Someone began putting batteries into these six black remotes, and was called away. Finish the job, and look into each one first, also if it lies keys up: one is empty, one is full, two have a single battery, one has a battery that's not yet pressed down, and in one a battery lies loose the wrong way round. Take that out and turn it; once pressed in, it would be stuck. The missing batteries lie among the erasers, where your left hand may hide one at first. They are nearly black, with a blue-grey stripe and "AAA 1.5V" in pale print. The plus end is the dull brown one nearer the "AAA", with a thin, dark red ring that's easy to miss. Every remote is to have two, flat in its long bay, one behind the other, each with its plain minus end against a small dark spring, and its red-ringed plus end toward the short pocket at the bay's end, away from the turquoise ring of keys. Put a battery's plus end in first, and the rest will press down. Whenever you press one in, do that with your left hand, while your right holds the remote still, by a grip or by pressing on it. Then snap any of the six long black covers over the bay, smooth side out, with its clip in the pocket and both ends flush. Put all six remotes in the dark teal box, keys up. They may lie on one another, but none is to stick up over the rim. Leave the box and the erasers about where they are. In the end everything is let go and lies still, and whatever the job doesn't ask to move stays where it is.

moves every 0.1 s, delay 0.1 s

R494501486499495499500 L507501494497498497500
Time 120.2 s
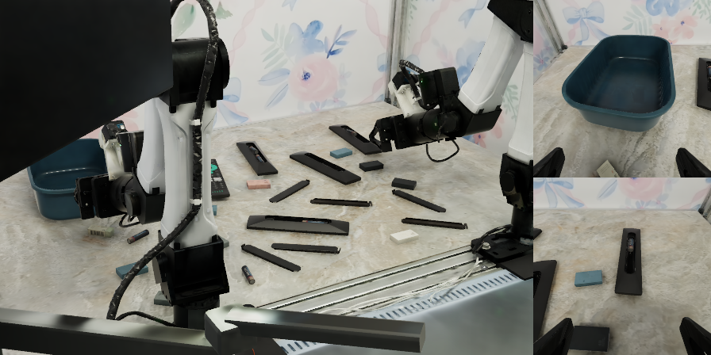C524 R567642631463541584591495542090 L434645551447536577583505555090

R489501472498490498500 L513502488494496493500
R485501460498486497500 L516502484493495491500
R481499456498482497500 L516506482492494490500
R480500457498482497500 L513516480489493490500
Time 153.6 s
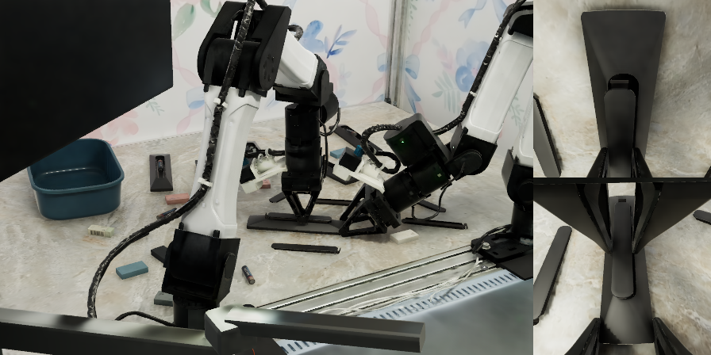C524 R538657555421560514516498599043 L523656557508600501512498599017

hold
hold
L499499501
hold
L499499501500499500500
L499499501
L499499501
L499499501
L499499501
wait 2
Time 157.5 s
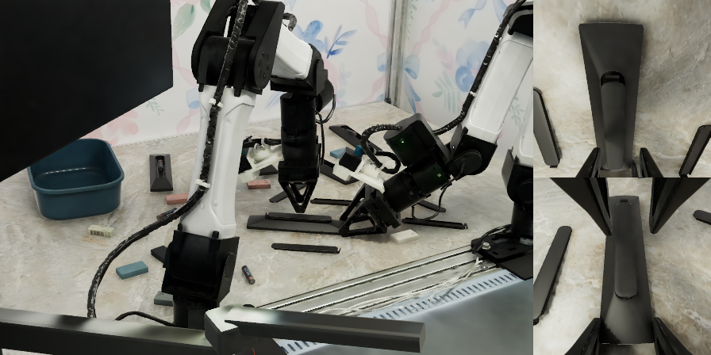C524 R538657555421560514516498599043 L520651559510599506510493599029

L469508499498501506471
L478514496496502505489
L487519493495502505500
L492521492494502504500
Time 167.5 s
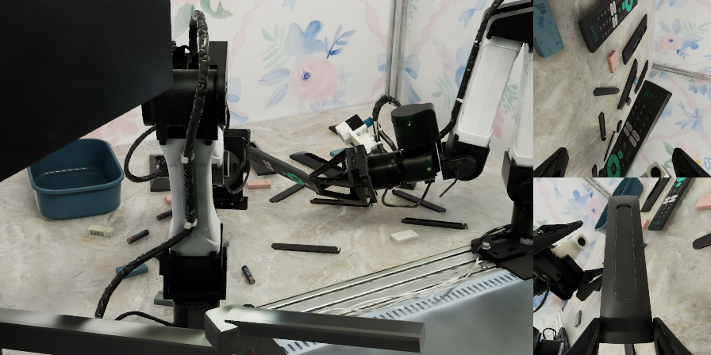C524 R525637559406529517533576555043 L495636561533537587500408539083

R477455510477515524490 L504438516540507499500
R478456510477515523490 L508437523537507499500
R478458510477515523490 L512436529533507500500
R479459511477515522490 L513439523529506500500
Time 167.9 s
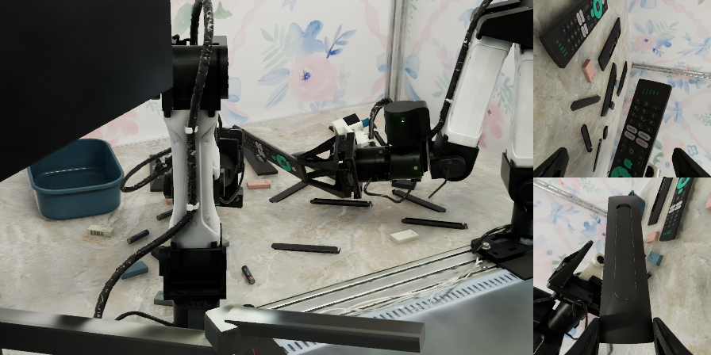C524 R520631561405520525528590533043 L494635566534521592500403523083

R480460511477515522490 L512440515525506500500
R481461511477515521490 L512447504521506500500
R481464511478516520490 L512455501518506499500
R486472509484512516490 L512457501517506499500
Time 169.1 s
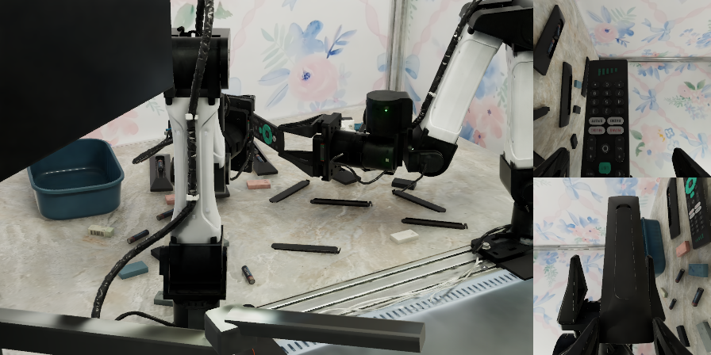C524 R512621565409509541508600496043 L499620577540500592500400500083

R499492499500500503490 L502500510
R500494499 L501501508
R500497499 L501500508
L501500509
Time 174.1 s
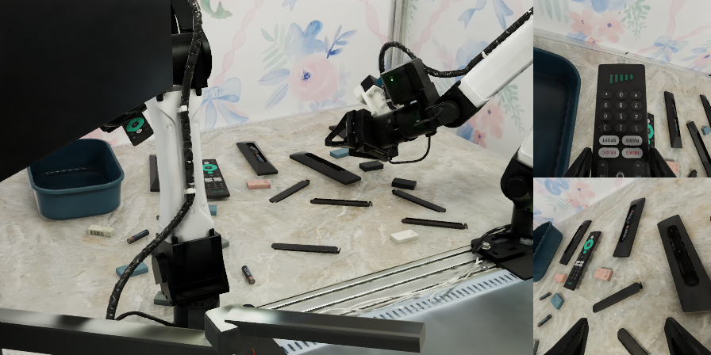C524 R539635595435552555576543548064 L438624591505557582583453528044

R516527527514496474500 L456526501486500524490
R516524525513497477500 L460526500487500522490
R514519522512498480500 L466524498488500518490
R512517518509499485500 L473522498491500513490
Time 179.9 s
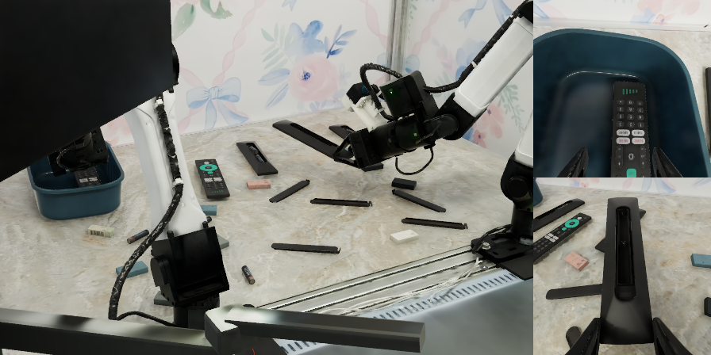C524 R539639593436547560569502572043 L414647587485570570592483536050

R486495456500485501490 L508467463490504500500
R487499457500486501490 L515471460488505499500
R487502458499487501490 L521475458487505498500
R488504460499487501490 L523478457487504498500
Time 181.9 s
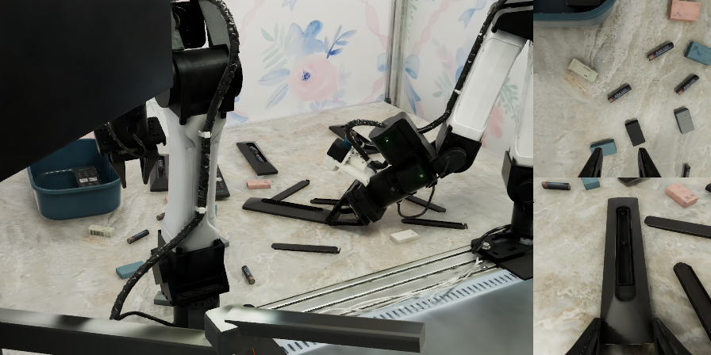C524 R534656565427560533540497592043 L453633534503598519594491533026

R499499497 L539501457483500499500
R499499498 L538502457483500499500
L538504458483500499500
L537505459484499499500
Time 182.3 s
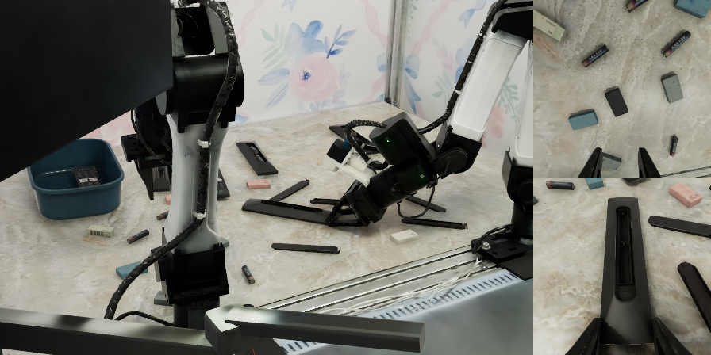C524 R533656564427560532539498592043 L465634527506600507595492531026

L537506460484499499500
L537508464484499499500
L536511467484498499500
L535512470484498499500
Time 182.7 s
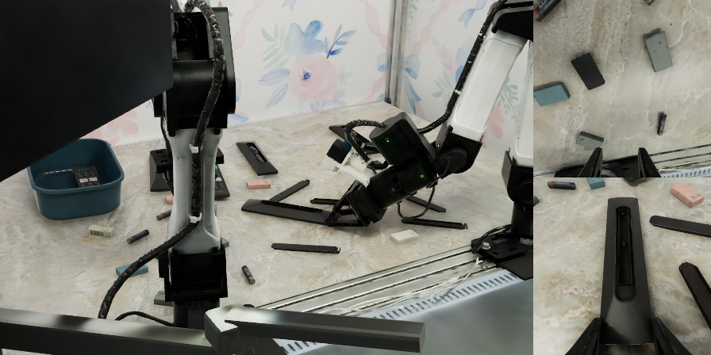C524 R533656564427560532539498592043 L476637520508600495595493530026

L534518475483498499500
L531520481483498499500
L528519486485498499500
L522514491489498499500
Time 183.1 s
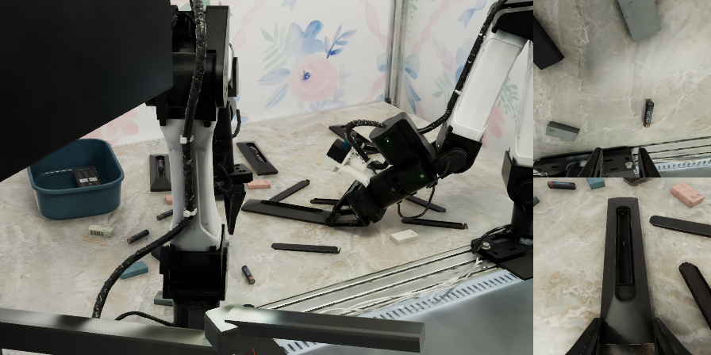C524 R533656564427560532539498592043 L487644516510598480596496529026

L517510495493498500500
L512509496495499500500
L510508496496499500500
L507506495497500501500
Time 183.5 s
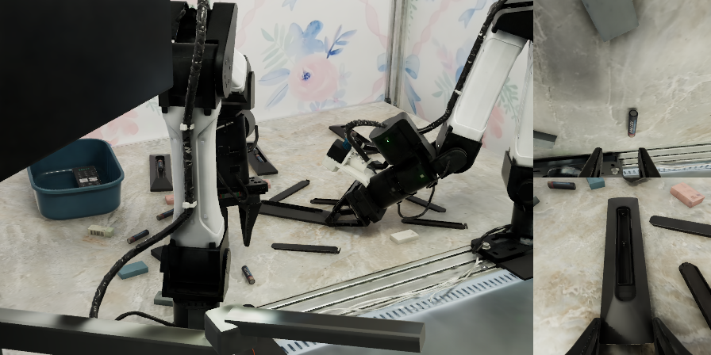C524 R533656564427560532539498592043 L492649517511596475595497531026

L506504495497500501500
L506503494496501501500
L505504493496501501500
L505504493496501501500
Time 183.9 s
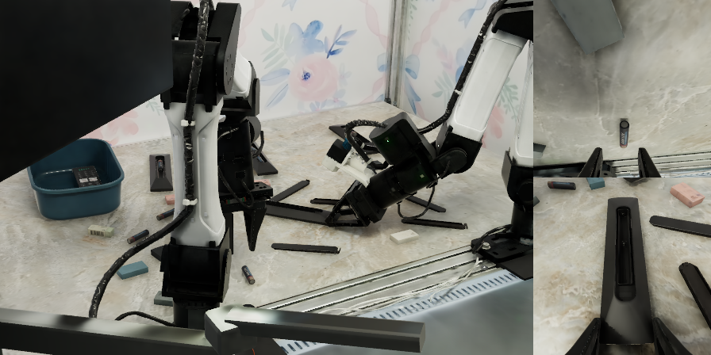C524 R533656564427560532539498592043 L494652519512596475595496532026

L504502493496501501500
L503499492496501501500
L501497490496501501500
L500496490496501501500
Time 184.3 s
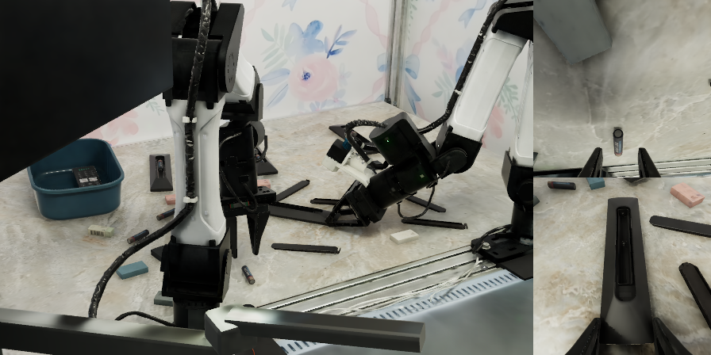C524 R533656564427560532539498592043 L495653519512596475595496532026

L500496489496501501500
L500495489496501502500
L500496489496501502500
L499496491497501501500
L498496494
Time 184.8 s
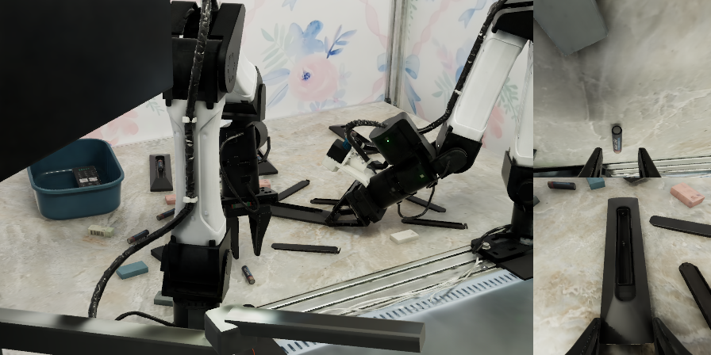C524 R533656564427560532539498592043 L496653518512596473595497531026

L498497497
L498498499
L499498501
hold
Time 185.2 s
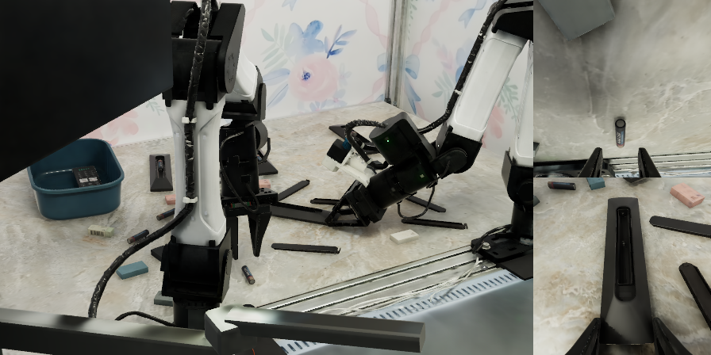C524 R533656564427560532539498592043 L496652517511595472595498531026

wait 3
L500506501
R500501500500500499490 L500510501
L500513501
R500501500 L500514502
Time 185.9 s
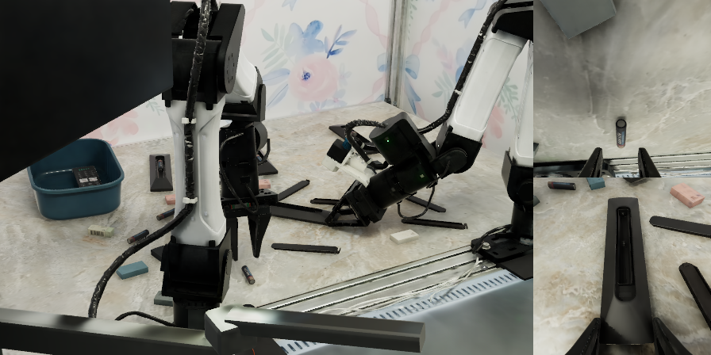C524 R533656564427560532539498592043 L496653516511595472595498531026

L500512503
L501513503
L501514503
L500515502
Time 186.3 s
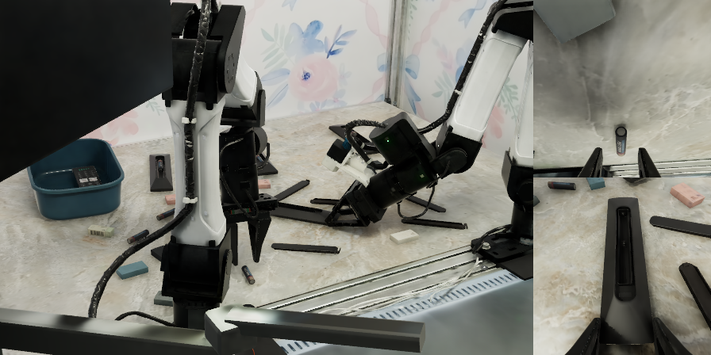C524 R533656564427560532539498592043 L496655516512595473595498531026

L500514502
L500510503
L500508503
L500507503
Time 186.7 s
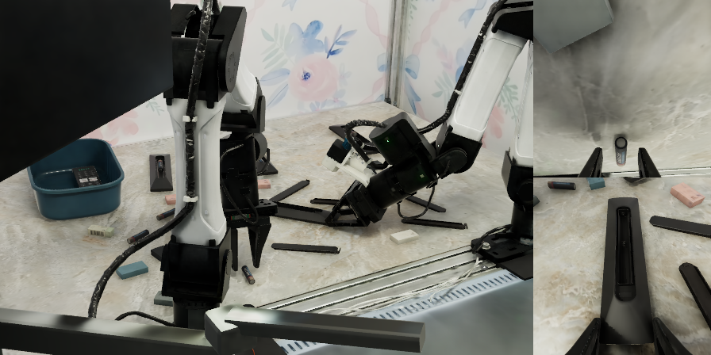C524 R533656564427560532539498592043 L496657516512595472595497531026

L500507502
L500506501
L500505501
L500503501
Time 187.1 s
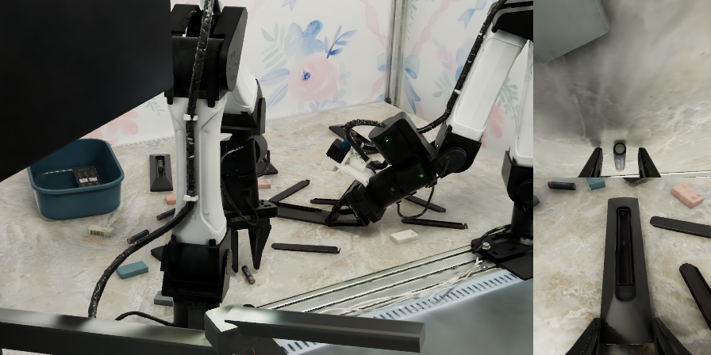C524 R533656564427560532538498592043 L496658516512595472595497531026

hold
hold
hold
hold
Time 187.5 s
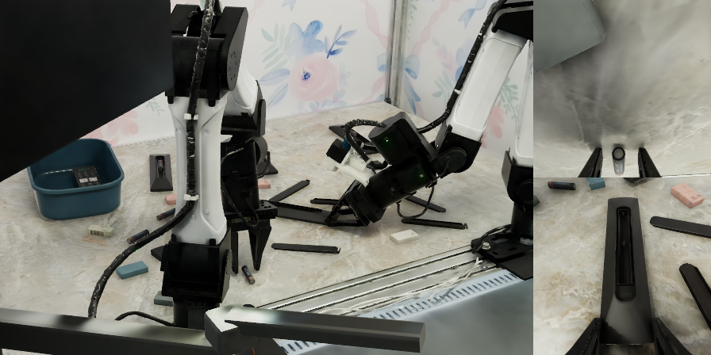C524 R533656564427560532538498592043 L496659517512595473595497531026

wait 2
L500500499499500501474
L500500499499500501474
L500500499499500501490
L500499499499500500492
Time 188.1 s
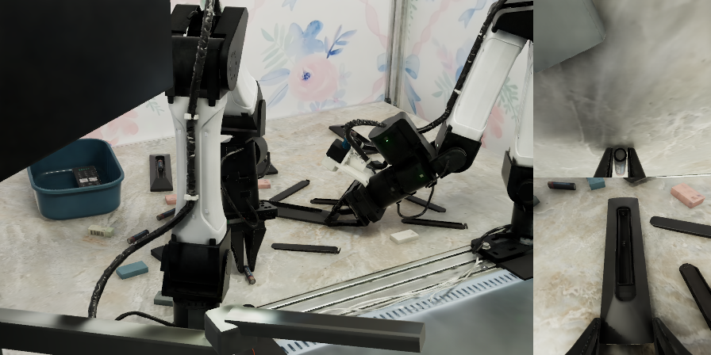C524 R533656564427560532538498592043 L496659517512595472595497531009

L500499499499500500492
L500499499499501500492
L502486505500498501492
L503472511501496501492
L507466524503489502492
L510467532505482503492
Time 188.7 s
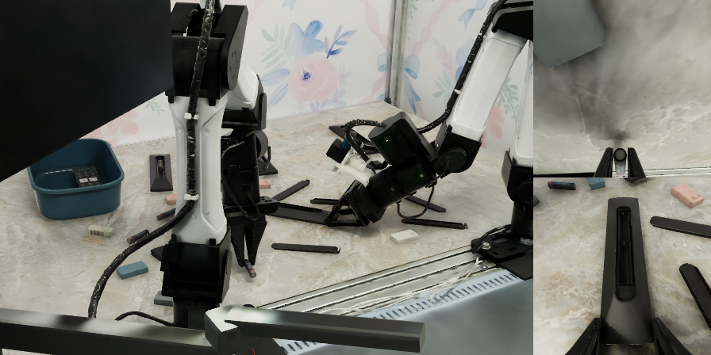C524 R533656564427560532538498592043 L496655519512595473595498533009

L509477523503483503492
L510485523502481503492
L512488527502479503492
L511490527503482502492
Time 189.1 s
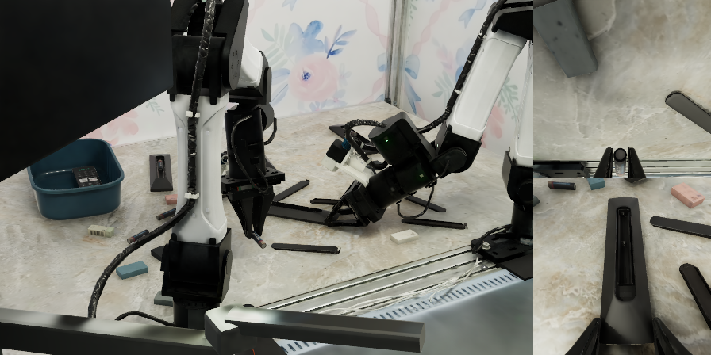C524 R533656564427560532538498592043 L499649528513597479588499547009

L513490533505481502492
L514491536505479503492
L512493532505482503492
L513494535506480503492
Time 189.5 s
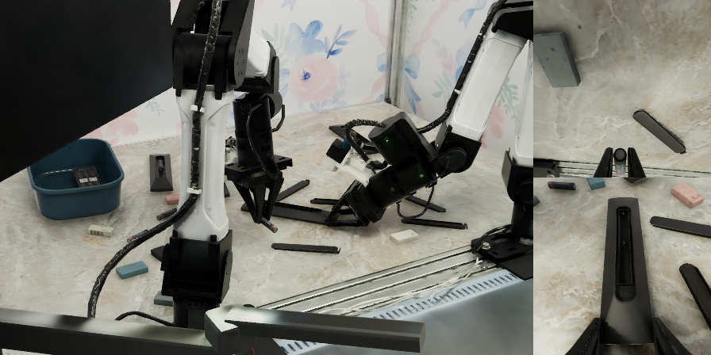C524 R533656564427560532538498592043 L504647540514598485577499564009

L513494537506478503492
L512494535507481503492
L513495539507480503492
L514495540508478503492
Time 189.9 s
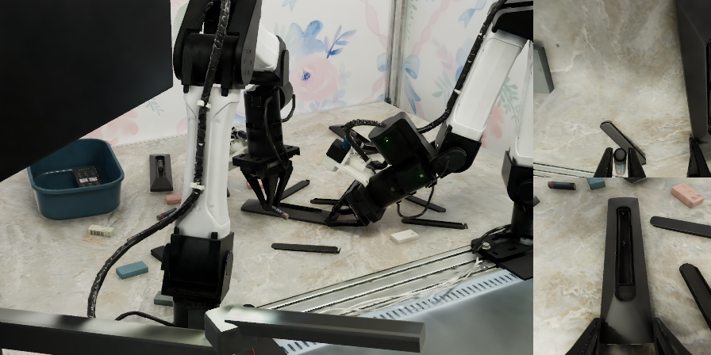C524 R533656564427560532538498592043 L507647548513599490566500576009

L512496536507481503492
L513497536507481503492
L512497534507481503492
L512497535507482503492
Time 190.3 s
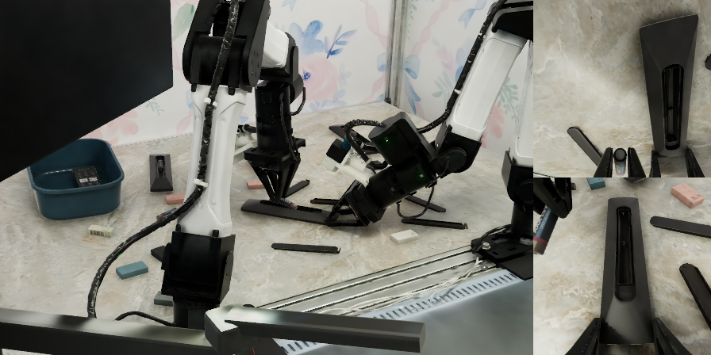C524 R533656564427560532538498592043 L511647560511599497549498587009

L509497525506486502492
L508500521505489501492
L508501518505491501492
L510502519505493501492
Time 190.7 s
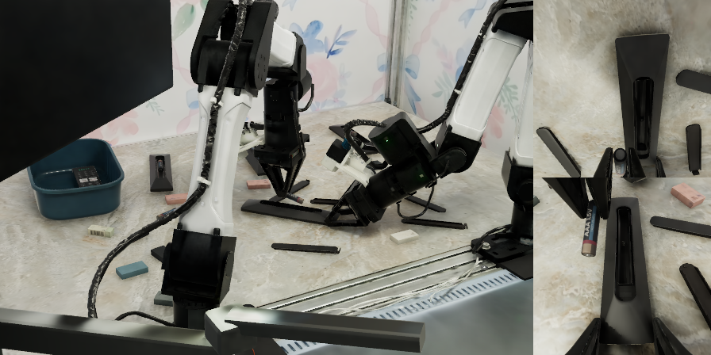C524 R533656564427560532538498592043 L513648565509600499539497592009

L510502518505494501492
L510501517505495501492
L507499515505496500492
L505500512504497500492
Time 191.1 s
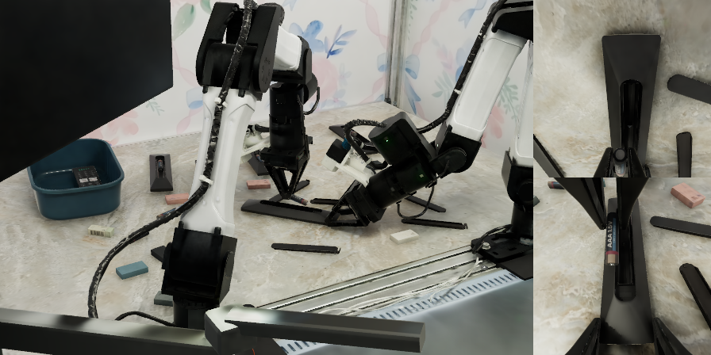C524 R533656564427560532538498592043 L515650568508600500535497594009

L504501509503499500492
L504503508
L504502508503499501492
L504500508503499500492
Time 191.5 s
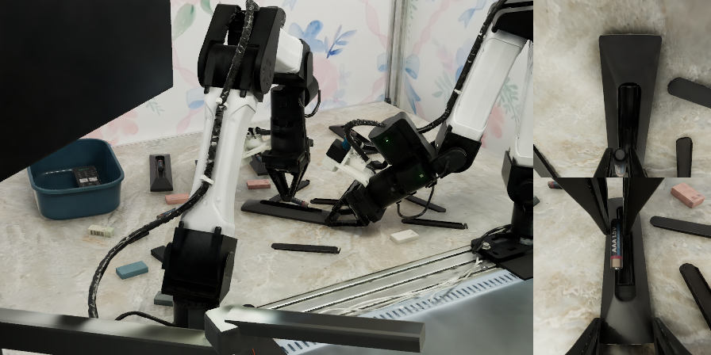C524 R533656564427560532538498592043 L516652568507600500534498594009

L504499508503499500492
L504497508504500500492
L504496508504500500492
L504496508504500500492
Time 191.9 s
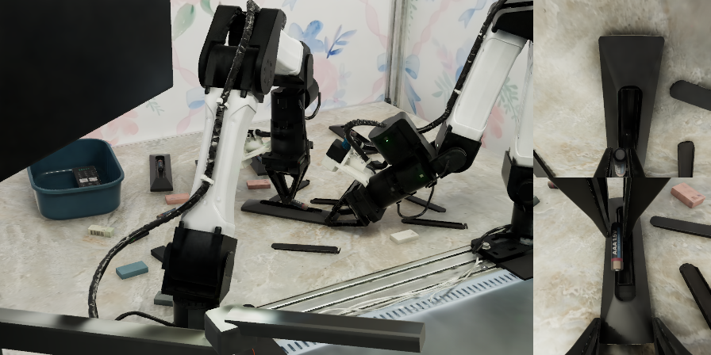C524 R533656564427560532538498592043 L516653568507600499533499594009

L504496507504500500492
L503497506
L501498503
L500498501
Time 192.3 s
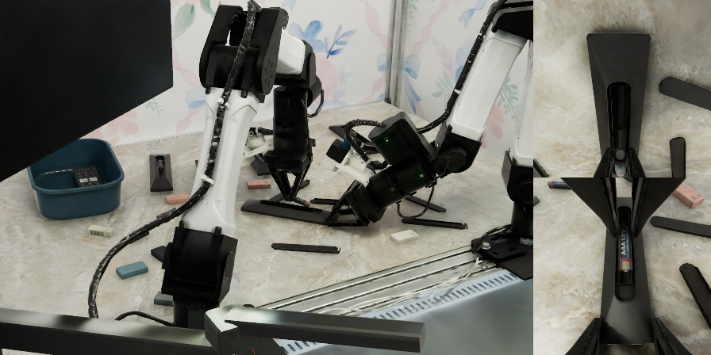C524 R533656564427560532538498592043 L517652570507600502533496594009

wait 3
L500502499499500500492
L500505499
L500508498497500500492
L500508498
L500511497496500501492
L500513496496500501492
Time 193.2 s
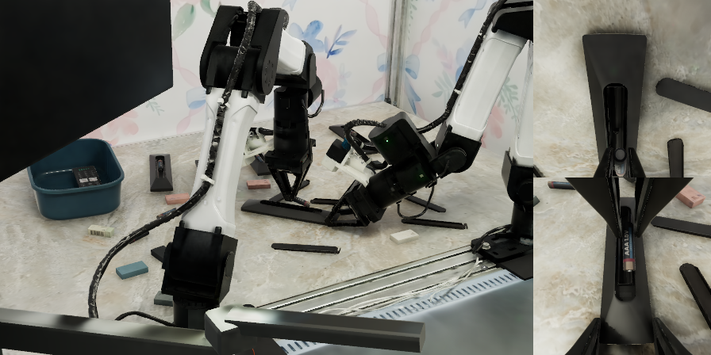C524 R533656564427560532538498592043 L517653571506600502533496594009

L500511496496500501492
L499509496497500501492
L500508496497500500492
L500508496497500500492
L500508496497500500492
L500508496497500500492
L500508496
L500507496
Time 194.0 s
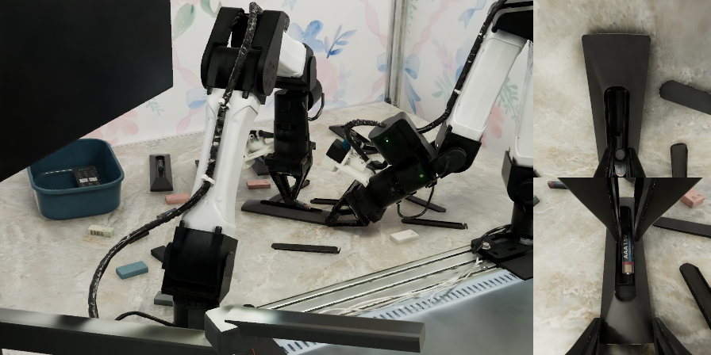C524 R533656564427560532538498592043 L517654570506600501533497594009

L500504498
hold
hold
hold
hold
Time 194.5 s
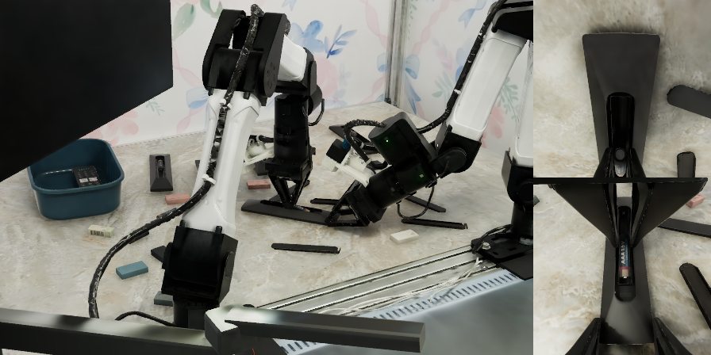C524 R533656564427560532538498592043 L517656570506600499533499594009

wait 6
L505498497499501497492
L510498495498501494492
L510498495497501494492
L508498497498500495492
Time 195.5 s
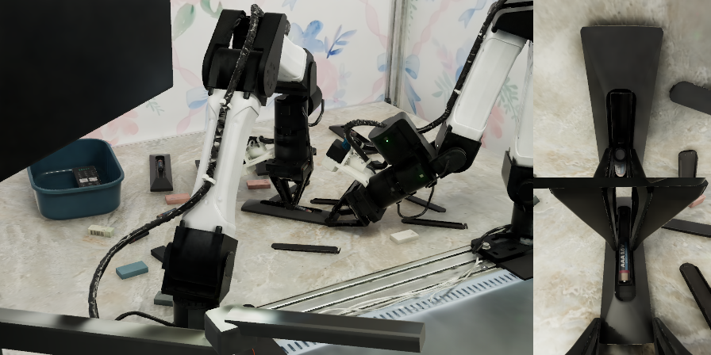C524 R533656564427560532538498592043 L518656569508600498533499594009

L505497498499500497492
L505497498499500497492
L505497498499501497492
L505497498499501497492
L505497498499501497492
L505497498499500497514
L505497498499501497506
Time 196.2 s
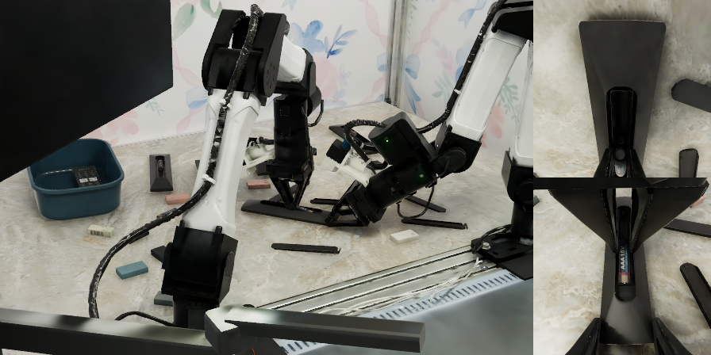C524 R533656564427560532538498592043 L518656569509600498533499594010

L505497498
hold
L496500502501500503500
L495501502501500504500
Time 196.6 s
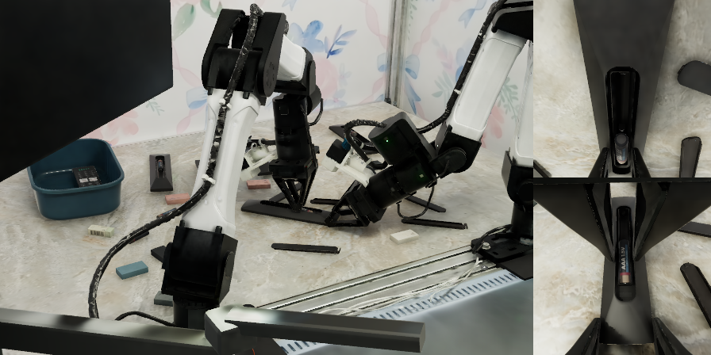C524 R533656563427560532538498592043 L520655568515599495533499594015

L496500503502500504500
L496496504503500503500
L497491505504500502500
L498488505504500501500
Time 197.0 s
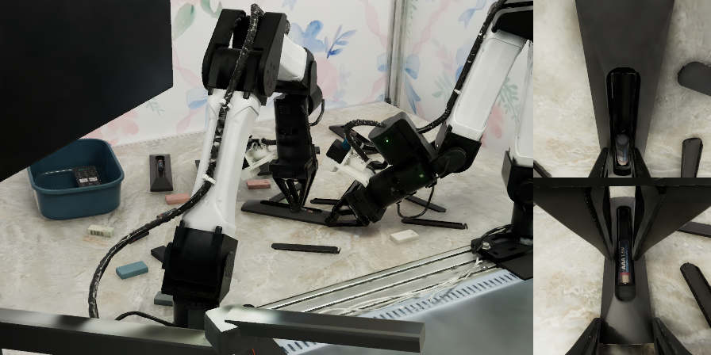C524 R533656563427560532538498592043 L520655568514599496533500594015

L498486505505500500500
L498486506507500504500
L497486507509500508500
L497490506508499508500
